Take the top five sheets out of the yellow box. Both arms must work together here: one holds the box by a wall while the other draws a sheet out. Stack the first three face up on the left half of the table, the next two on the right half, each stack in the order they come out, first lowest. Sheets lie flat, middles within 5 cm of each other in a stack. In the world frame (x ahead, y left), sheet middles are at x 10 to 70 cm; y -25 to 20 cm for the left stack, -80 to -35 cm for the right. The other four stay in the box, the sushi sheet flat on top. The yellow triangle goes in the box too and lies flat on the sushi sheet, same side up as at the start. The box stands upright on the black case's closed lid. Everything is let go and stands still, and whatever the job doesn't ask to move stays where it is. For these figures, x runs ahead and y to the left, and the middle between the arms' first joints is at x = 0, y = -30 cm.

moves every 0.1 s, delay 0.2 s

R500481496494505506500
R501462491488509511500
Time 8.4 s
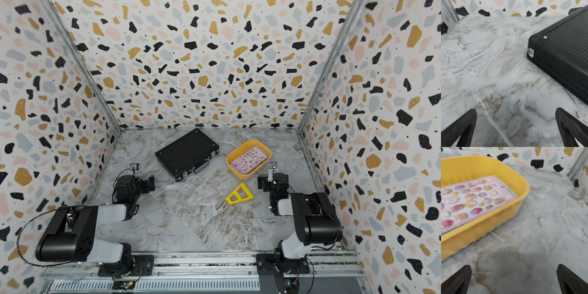C550 R565707377507548588599484500092 L408704373495546589600500506092

R502455498482515518491
R503464503476519523491
R503499501465521527484
R503522495457523529488
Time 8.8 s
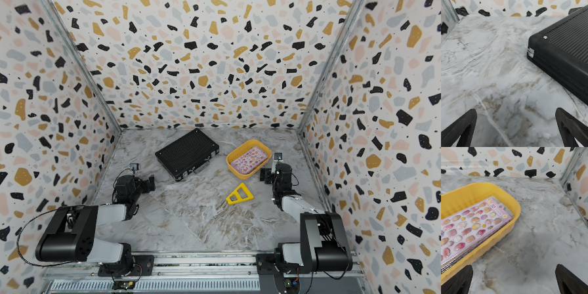C550 R566690380508550586600495493087 L408704373495546589600500506092

R502525494456524531482
R502516497459524532488
R501508499461525532483
R498505499462524533488
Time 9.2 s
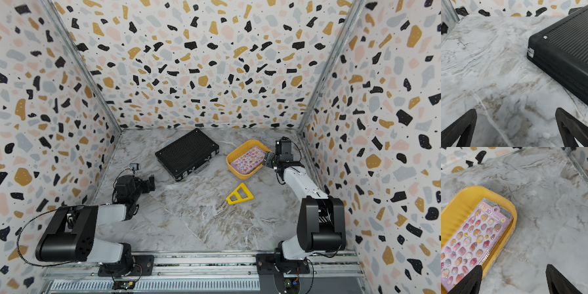C550 R567687387507576565594515471065 L408704373495546589600500506092

R495504498461524533482
R493503496461524534488
R492505486469517525493
R490507476477510516500
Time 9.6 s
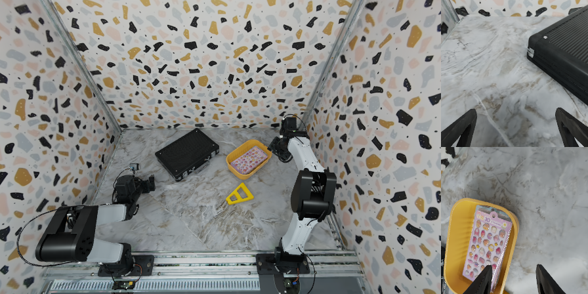C550 R569685397494591540577529444044 L408704373495546589600500506092

R488507469483505509500
R490503479489502506500
R493500488493501504500
R494499492495500503500
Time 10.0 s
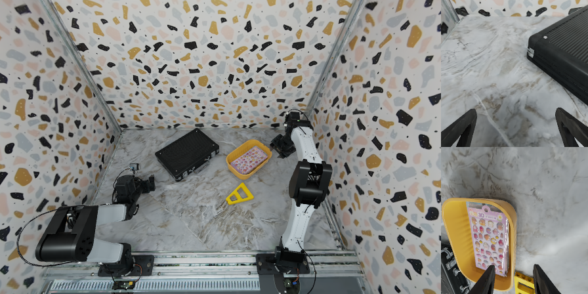C550 R569686394484596524565528430041 L408704373495546589600500506092

R496500495497500502500
R498503497
R499504498
R499504499
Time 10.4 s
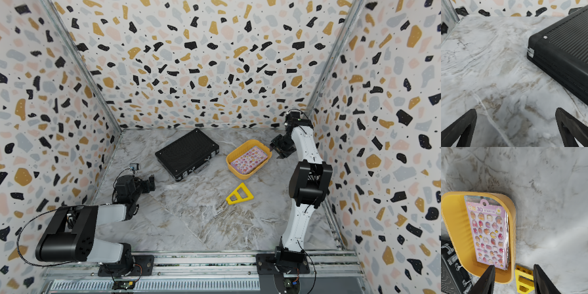C550 R568685393482596521564528428041 L408704373495546589600500506092

R500503500
hold
hold
R499513504496498505500
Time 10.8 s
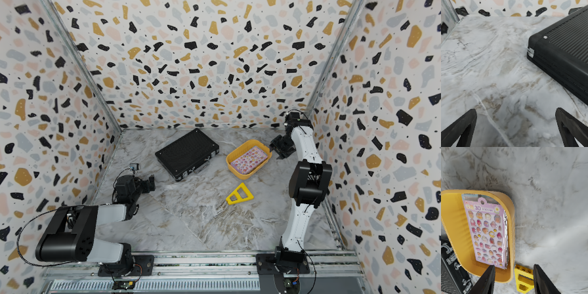C550 R568686392481596520564528428041 L408704373495546589600500506092

R498526508492496511500
R499535511489495516493
R499537509488494519493
R497527503489495517500
R492517499491494515500
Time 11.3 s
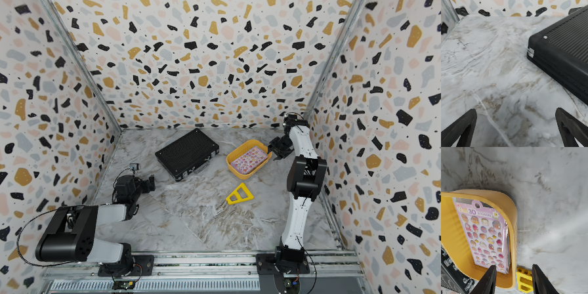C550 R567695396471595511563528427036 L408704373495546589600500506092

R489510496493494513500
R488509495494494511500
R489509493494496509500
R490510493495497507500
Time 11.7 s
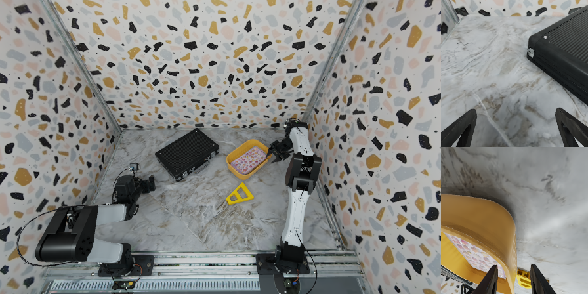C550 R566704398458591501562529427034 L408704373495546589600500506092

R493504494497497505500
R495500496499498504500
R497498496499498503500
R497498497
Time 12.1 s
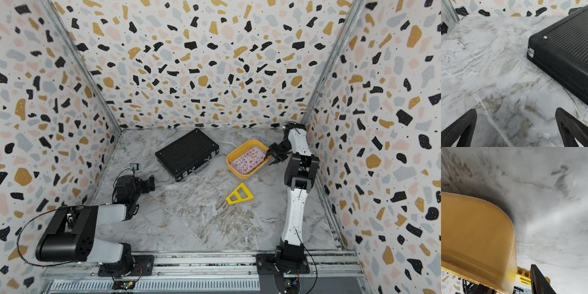C550 R564708397454589497561529427034 L408704373495546589600500506092

R498498496
R498498497
R498498497
R499499499
